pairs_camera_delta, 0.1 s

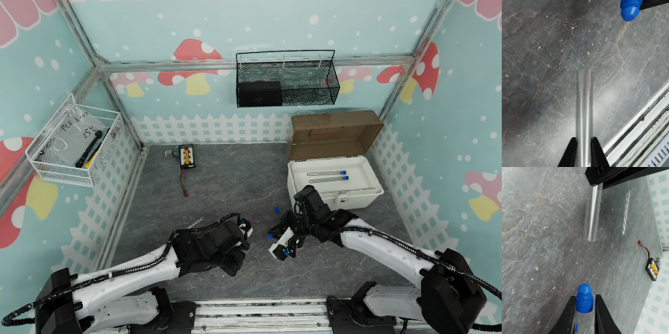R 74 216 785, -70 35 62, -56 -81 -18, 13. L -36 283 750, 43 37 82, 76 35 -55, 13. Camera 884, -1 -62 -78

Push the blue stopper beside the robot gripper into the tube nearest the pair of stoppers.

R: position x=-8 y=-15 z=-8 rotation rx=+3.3 ry=-0.4 rz=+2.9 grip=-13 | L: position x=+15 y=-19 z=-23 rotation rx=+3.6 ry=+6.0 rz=-2.5 grip=-13
